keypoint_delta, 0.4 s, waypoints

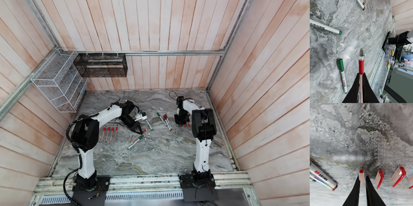R 190 876 494, -1 99 -10, 100 1 1, 14. L -94 799 393, 63 69 -36, 47 -70 -54, 8. Camera 889, 0 78 63, 100 0 0

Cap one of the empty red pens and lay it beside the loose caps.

R497499506505502519496502520 L500500500496506504504495496
